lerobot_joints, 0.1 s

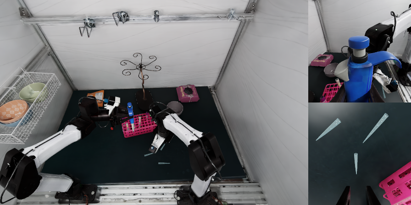R joints 33 99 77 -66 0 -115, 266 -128 94, 2 1 -100, 51 86 2, 27. L joints -22 79 53 17 58 6, 293 33 300, 16 -99 -7, -99 -16 2, 32. Camera -112 -110 876, 64 5 -77, 6 -100 -1
{"right_j1.pos": 33.3, "right_j2.pos": 99.4, "right_j3.pos": 77.0, "right_j4.pos": -66.0, "right_j5.pos": -0.3, "right_j6.pos": -115.1, "right_grip.pos": 29, "left_j1.pos": -22.2, "left_j2.pos": 78.5, "left_j3.pos": 53.2, "left_j4.pos": 16.8, "left_j5.pos": 58.3, "left_j6.pos": 6.4, "left_grip.pos": 35}

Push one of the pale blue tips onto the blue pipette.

{"right_j1.pos": 33.6, "right_j2.pos": 99.4, "right_j3.pos": 77.0, "right_j4.pos": -67.2, "right_j5.pos": -0.1, "right_j6.pos": -114.7, "right_grip.pos": 28, "left_j1.pos": -22.2, "left_j2.pos": 77.7, "left_j3.pos": 53.9, "left_j4.pos": 20.1, "left_j5.pos": 59.3, "left_j6.pos": 7.0, "left_grip.pos": 0}
